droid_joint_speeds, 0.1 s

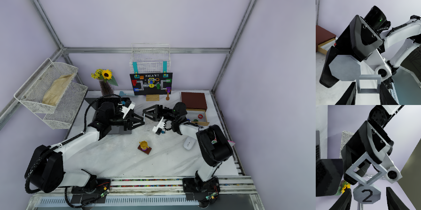R joints 25 97 51 62 -65 -93, 303 5 279, -1 99 12, -28 -12 95, 51. L joints -24 79 49 15 64 -14, 260 20 261, 1 -99 -11, -87 -6 48, 31. Camera -130 -54 881, 63 -1 -78, -1 -100 1

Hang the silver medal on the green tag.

[0.00, 0.00, 0.00, 0.00, 0.00, 0.00, 0.44, 0.00, 0.00, 0.00, 0.00, 0.00, 0.00, 1.00]
